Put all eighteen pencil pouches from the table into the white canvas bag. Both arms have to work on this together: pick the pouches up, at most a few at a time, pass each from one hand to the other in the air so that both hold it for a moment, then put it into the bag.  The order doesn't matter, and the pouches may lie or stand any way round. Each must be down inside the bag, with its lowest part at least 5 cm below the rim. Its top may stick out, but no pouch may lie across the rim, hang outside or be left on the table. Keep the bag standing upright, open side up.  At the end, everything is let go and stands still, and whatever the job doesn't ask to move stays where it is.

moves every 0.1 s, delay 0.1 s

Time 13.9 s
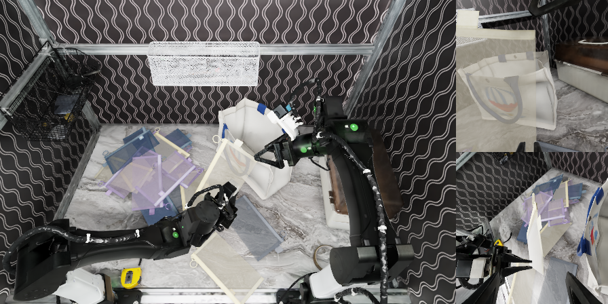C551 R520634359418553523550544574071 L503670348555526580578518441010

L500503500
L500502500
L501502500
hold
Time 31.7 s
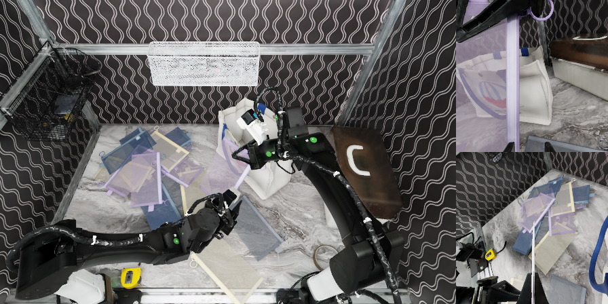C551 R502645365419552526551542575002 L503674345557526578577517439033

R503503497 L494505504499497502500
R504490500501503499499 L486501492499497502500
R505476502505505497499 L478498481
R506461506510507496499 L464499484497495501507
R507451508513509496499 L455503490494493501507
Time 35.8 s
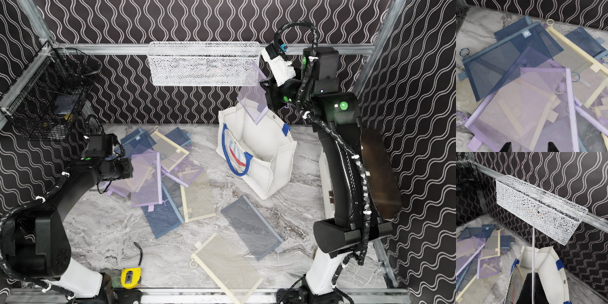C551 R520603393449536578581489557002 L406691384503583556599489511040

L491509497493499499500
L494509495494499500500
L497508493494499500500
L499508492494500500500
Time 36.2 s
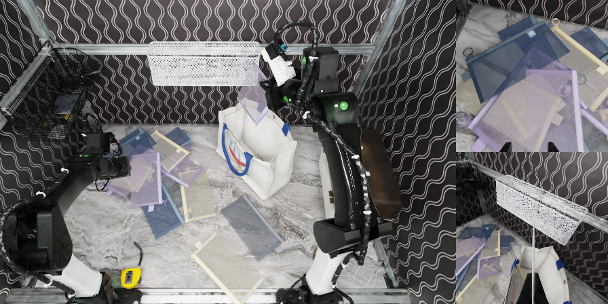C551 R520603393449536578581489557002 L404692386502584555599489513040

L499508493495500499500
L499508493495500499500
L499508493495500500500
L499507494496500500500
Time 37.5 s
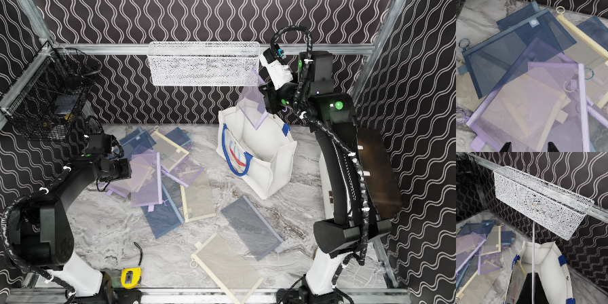C551 R520611395450543576581492558002 L404697385502587550599490514040

R492523506500500496499 L501539515
R492514504503500497499 L502534517504500500500
R492517505503500497498 L502527515505500500500
R492520505502500496499 L502523513505500500500
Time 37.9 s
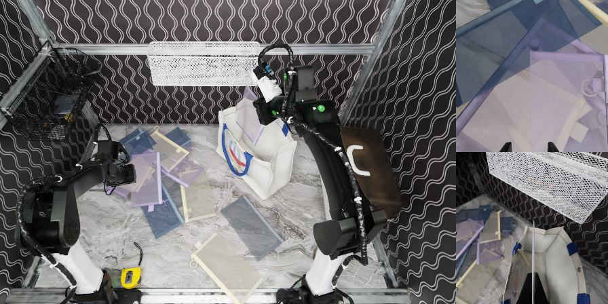C551 R517627398453552571581494558002 L403710388502588548599490514040

R492520506502500496498 L502519509504499500500
R492521507501500496499 L503518505
R492524508500500496499 L503523500
R492528509499500496499 L502528496
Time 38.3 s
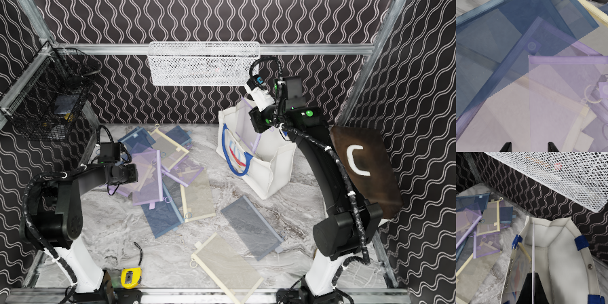C551 R515637399455557569581493558002 L403713393502584553599489513040

R492534511498500495499 L502532493496499499500
R492540512497500495499 L502537489494499499500
R492542511497499495499 L503537484492499499500
R492542510497499495499 L503537480490499500500
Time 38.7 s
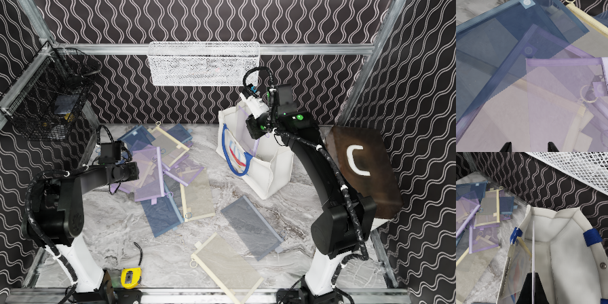C551 R514648401458563565581493559002 L403713397503580559599488512040

R492537510498499495499 L503537477489499500461
R491534510498499495498 L502537476488499500461
R492531509498499496499 L500538473487499501484
R493530508498499496499 L501538473486499501490
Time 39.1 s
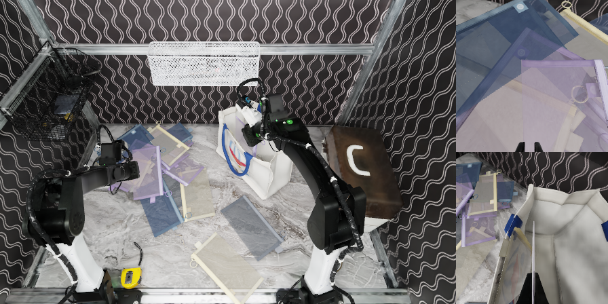C551 R512661403461568562580493559002 L404713399504579562598487511011

R495521505499499497524 L501524472486499501490
R495512503501499498524 L501509472486499501490
R496504502502499499517 L500495470486499501490
R496502502 L501482469487499501490
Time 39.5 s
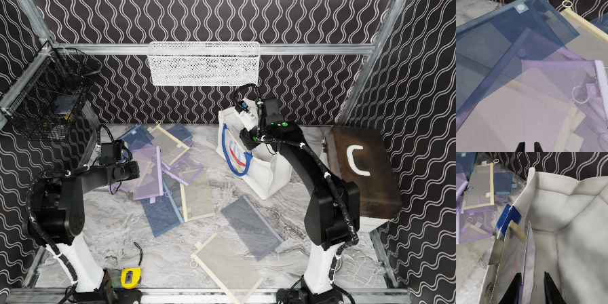C551 R512667404462571560580493559025 L404713398503580560598487512011

R500490494504499501500 L503470468490499500490
R503479487505498503500 L505459472495500501490
R507467479507498505500 L513456475503503501490
R509451476510497507500 L521459476509506501490
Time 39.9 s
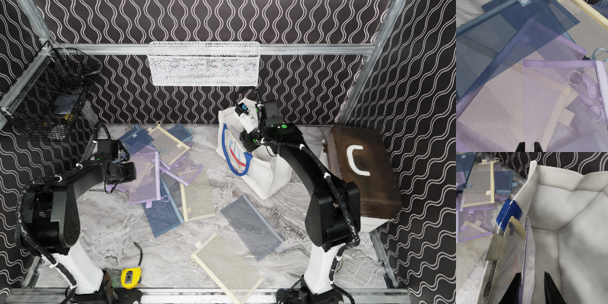C551 R512668403462571560580493560025 L404706389503586551598488513011

R508446472511496509540 L531468475512509501490
R507451471510496509540 L536478474513510501490
R504464466503494510526 L538480479515510501490
R501473462497492510506 L537476484518510500490
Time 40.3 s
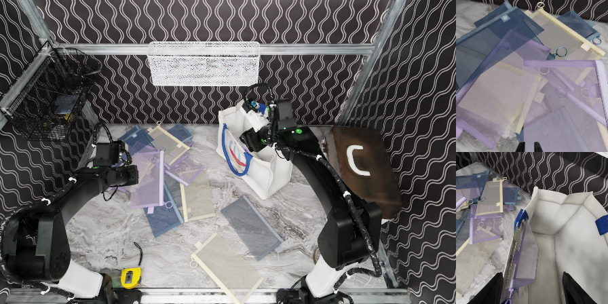C551 R515654395456562565579493561065 L413697381508581558599488503011

R499480457493491510500 L536472487519510500490
R498486452490491510500 L535470488520509500490
R497488448489491511500 L535471488521509500490
R497489447488491511500 L535473486520508500490
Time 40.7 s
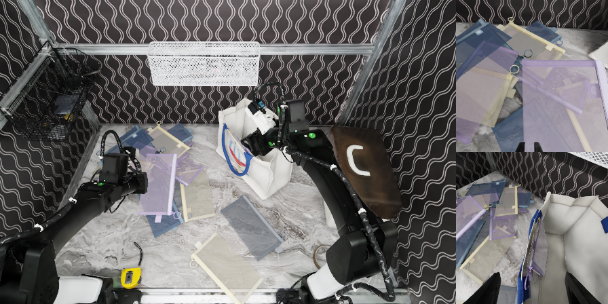C551 R515647385447560560575501566070 L426691374516572567599488489011

R497489447487492511500 L534473486520508499490
R496490447487492511500 L534471487520507499490
R496491446487491511500 L533470486520507498490
R497491446487491511500 L533470486520507498490
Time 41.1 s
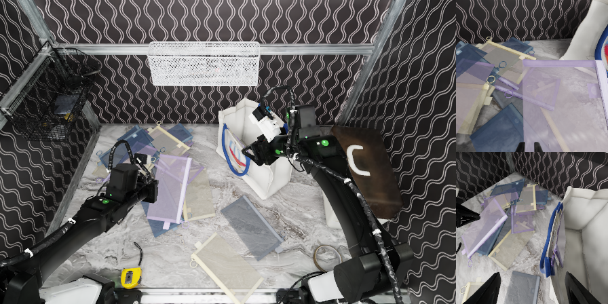C551 R515643371438560551570513571070 L438686368525562575596492474011

R498490446487491511500 L532470486520507498490
R497490446487491511500 L532471486521507498490
R497491446486491511500 L532471485521507497490
R496491445486491511500 L532470485521507497490
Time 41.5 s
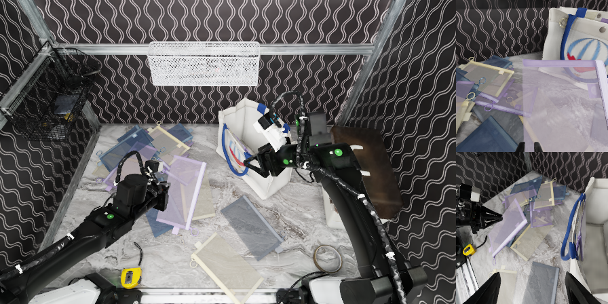C551 R515640358429558541563525574070 L450680361535550579592497462011

R497491445486491511500 L532468485521506497490
R497491445486491511500 L532466485521506496490
R498493459488494509500 L531466485521506496490
R497497472491495506500 L530467484521506496490
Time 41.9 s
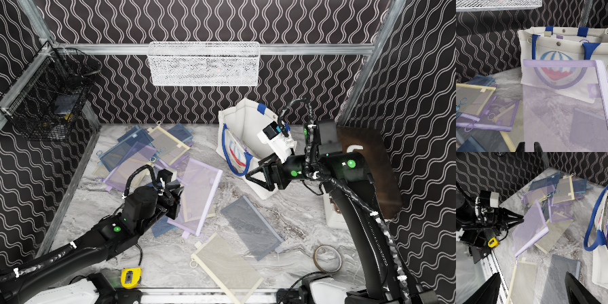C551 R515637345422555531555536576070 L462675355544538581587504451011

R498500484493497504500 L527468485520506495490
R498501489494498503500 L524471487518505495490
R499501491495499503500 L519476490515503496490
R499500491495499503500 L511482494511501496490
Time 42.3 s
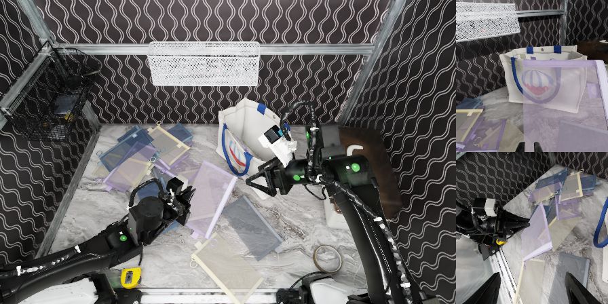C551 R514636342420554527552540575070 L472669350553525581582511443011

R499500493496499502500 L509484495509501496490
R499498494 L508485495509501496490
R500498497 L510487493508502496490
R500498498 L509488493507502496490
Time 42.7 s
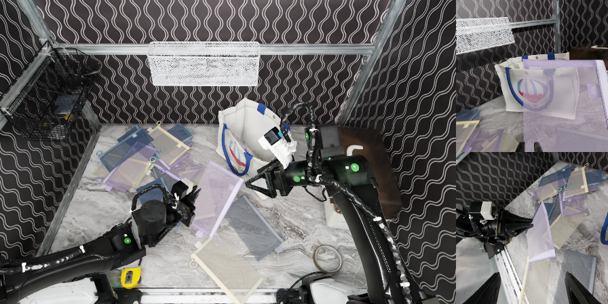C551 R514637340419554524551544574070 L476666348555519581580515442011

R500498499 L507488494507501496490
L506488495506501496490
L506488495506501496490
L506488494506501496490
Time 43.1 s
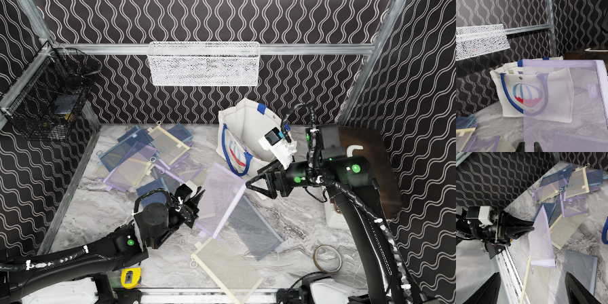C551 R514636340419553524551544574070 L478665347558516580578518440011

L504489495505501495490
L502489497504500495490
L500491498504499495490
L499492498503499496490
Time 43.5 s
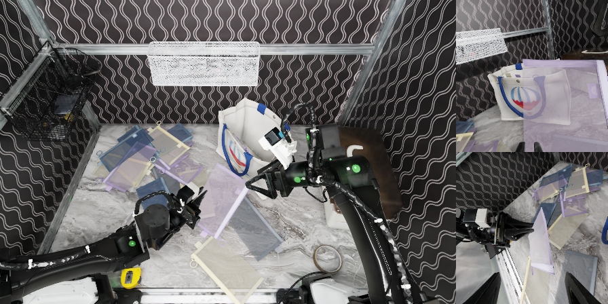C551 R514636340419553524551544574070 L480664346559514580577519440011

L499493498503499496490
L499493498502500496490
L499494498502500496490
L499497498
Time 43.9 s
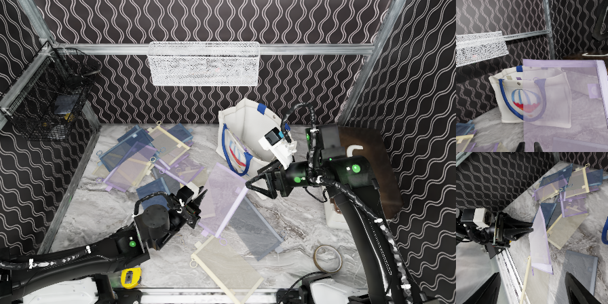C551 R514636340419553524551544574070 L480663346559512580578518440011

L499497499
L499497499
L499497500
L499498500
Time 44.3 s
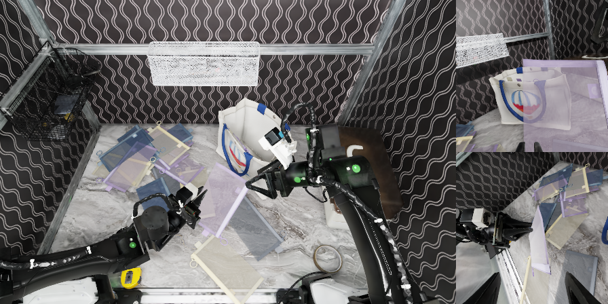C551 R514636340419553524551544574070 L480662346559510580578518440011

hold
hold
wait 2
R489507505
R477514508
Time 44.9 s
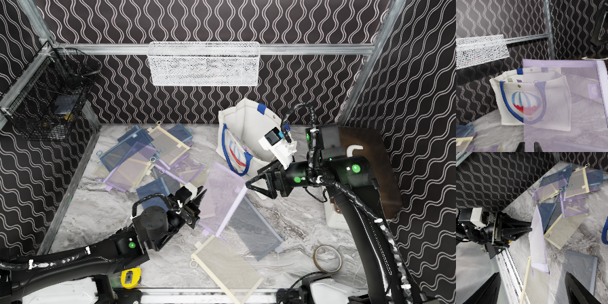C551 R514636340419553524551544574070 L480662346559509580578517440011

R467523512
R465527515
R465525519501504500500
R465524522502504500500
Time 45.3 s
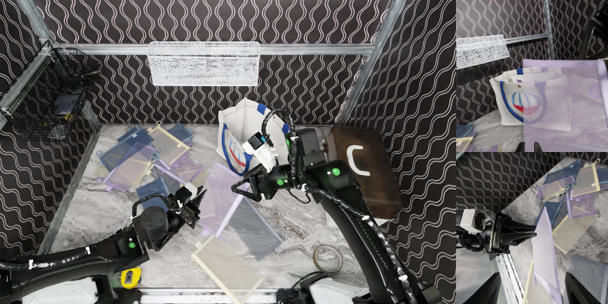C551 R504642340418554521548545575070 L480662346559509580578517440011

R476518519502504500460
R488512515502505500460
R496505510502504500460
R497503505501502501469
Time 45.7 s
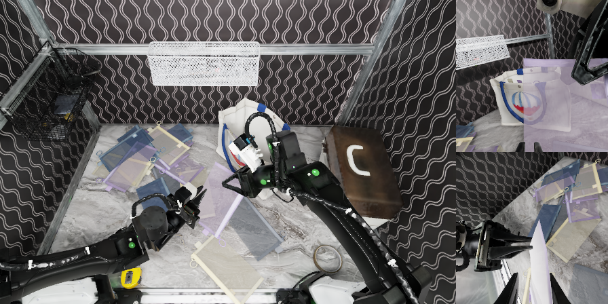C551 R497647345419554523550544574026 L480662346559509580578517440011

R498504502501501500479 L500502500
R497504500 L501503500
R498504501 L501503500
R499503501 L502502499
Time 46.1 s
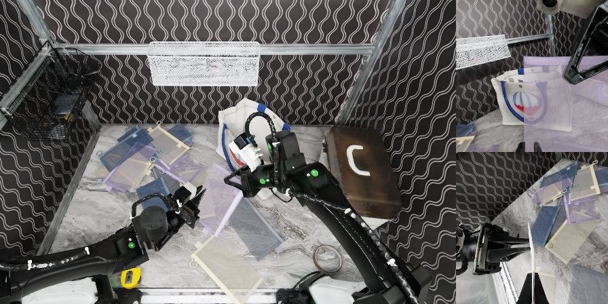C551 R497647345419553524551545573002 L479662346558509581579517441010

R500502501 L502501499
L502500499
L502500499
L502500499
L502500499
L502500499
L502499499500501500524
L502499499500501500524
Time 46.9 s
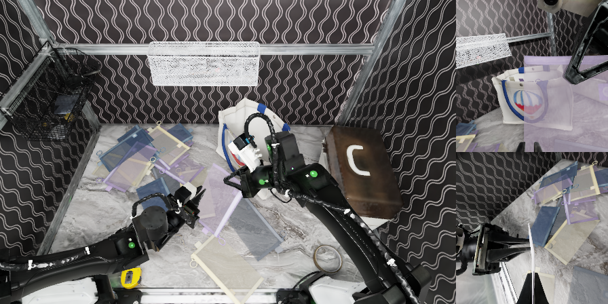C551 R496648345419553525552544574002 L479662346558510581579517441013

L501499500500501500518
L499499501
L498499502
R500499498 L497499502
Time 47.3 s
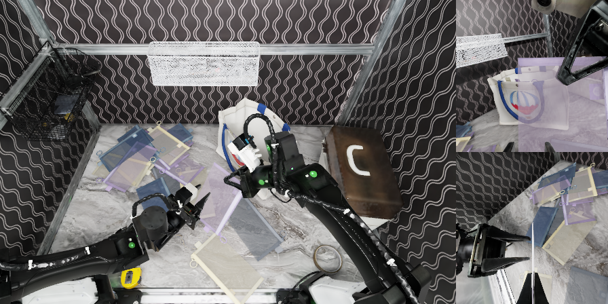C551 R496648346420554526552542574002 L480662345560510579577517439033

R502486503501502500499 L489498492
R505474508504504499499 L481497481
R507461513507505498499 L469502486496496501520
R509455516509507497499 L461509498492493503520
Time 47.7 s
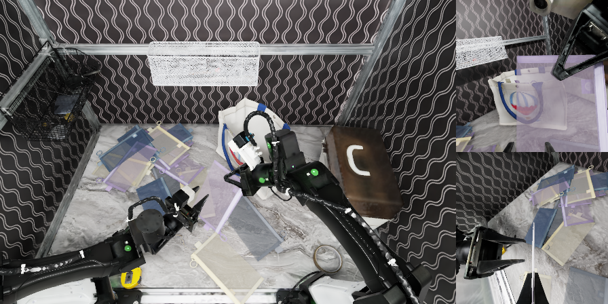C551 R497644347420553528553540575002 L478660342561508579577516438038

R511459516509507496499 L461521516487491506510
R512464515508508495498 L463531525483491508500
R514467516507509494498 L468533527482494507500
R514466518507509494499 L472526525482496505500
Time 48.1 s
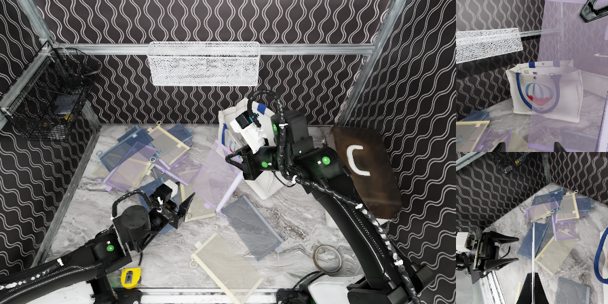C551 R498629351422550538557531576002 L466663347552516584583514446052

R516467520508510494499 L475518524483497503500
R518469522509510493498 L477516523483497502500
R520473524509510493498 L476516522483497502500
R520474527509510493498 L476517522483497501500
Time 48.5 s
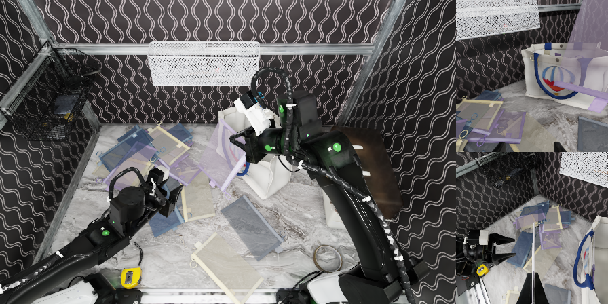C551 R501617357427548550564520574002 L456668357544531584587509451052

R522478531509510493499 L475517522484497501500
R522481533508509494498 L476516522484497501500
R524486535508509494498 L476516523484497501500
R524489536508508494498 L476514523485497501500
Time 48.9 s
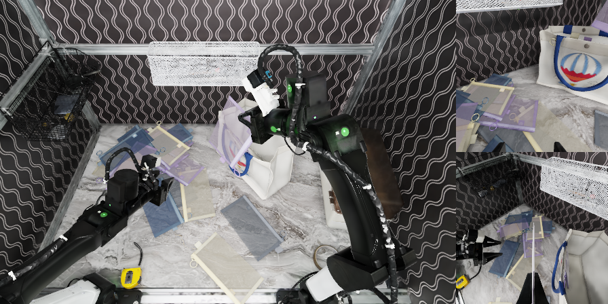C551 R506608367434545561571509570002 L447673366538544581590503456052

R524492537508507495498 L475514523485497501500
R523493538509507495499 L474514522485497502500
R523493538510507495499 L474514522485497502500
R522490540511507496499 L474514522485496502500
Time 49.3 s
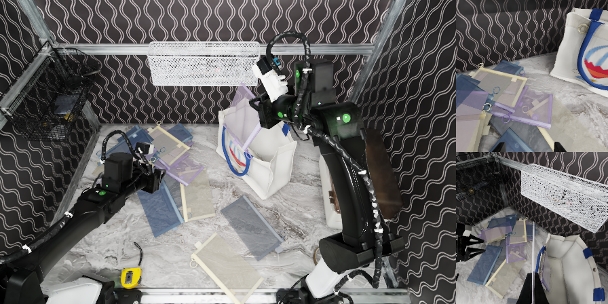C551 R513607379442544568576501565002 L438677375532556576593498462052

R523487541513507497499 L474515522485496502500
R523485542513507497498 L473516521484496502500
R516487529510505498499 L472516521484496503500
R509487518508503499499 L471517520484495503500
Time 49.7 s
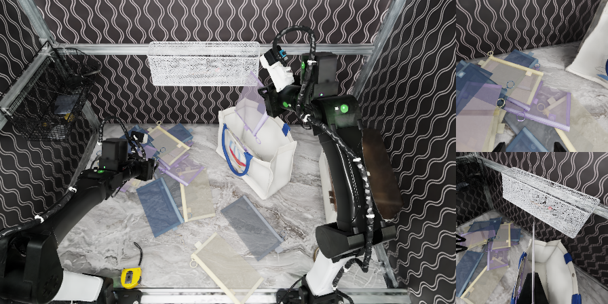C551 R519606390448540575580493559002 L429681385526566570595495469052

R505490507505502499498 L471517520483495503500
R504490504505501500498 L471518519483495502500
R504491503504501500499 L471518518483495502500
R503493503503501500499 L470519517482495502500
